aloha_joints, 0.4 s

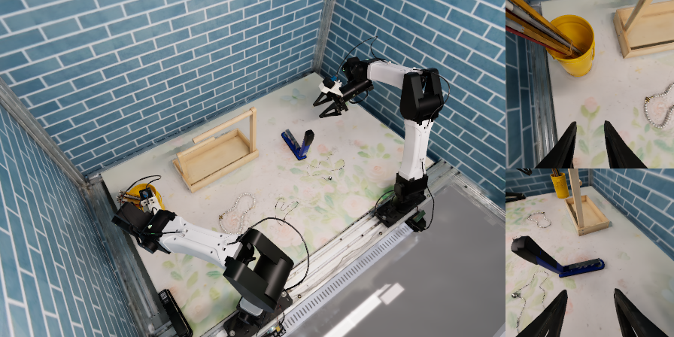R joints -16 117 92 -60 -57 -82, 427 -279 152, 29 79 -53, 94 -35 -1, 60. L joints 29 83 61 -41 22 34, 328 414 144, 54 -12 -83, -19 -98 2, 34. Camera -116 403 934, 48 -33 -81, -57 -82 0
[0.507, 1.453, 1.065, -0.715, 0.378, 0.594, 0.37, -0.277, 2.037, 1.614, -1.039, -0.996, -1.434, 0.65]

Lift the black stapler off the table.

[0.734, 1.275, 0.875, -0.716, 0.492, 0.745, 0.45, -0.277, 2.037, 1.614, -1.039, -0.996, -1.434, 0.67]
